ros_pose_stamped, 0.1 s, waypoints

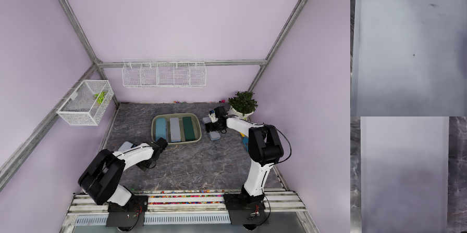R 454 -226 33, 39 8 -92, 20 -98 0, 89. L 231 249 27, 22 45 -87, 88 -47 -2, 89. Camera -53 57 795, 63 0 -77, -1 -100 -1
right_pose: {position: {x: 0.4541, y: -0.2257, z: 0.0325}, orientation: {x: -0.974, y: -0.100, z: -0.202, w: 0.019}}
right_gripper: {position: 0.0888}
left_pose: {position: {x: 0.2312, y: 0.2491, z: 0.0269}, orientation: {x: -0.829, y: -0.497, z: -0.216, w: 0.139}}
left_gripper: {position: 0.0886}

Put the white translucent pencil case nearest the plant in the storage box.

right_pose: {position: {x: 0.4577, y: -0.2242, z: 0.0169}, orientation: {x: -0.974, y: -0.098, z: -0.202, w: 0.018}}
right_gripper: {position: 0.0892}
left_pose: {position: {x: 0.2311, y: 0.2487, z: 0.0265}, orientation: {x: -0.828, y: -0.498, z: -0.217, w: 0.138}}
left_gripper: {position: 0.0894}
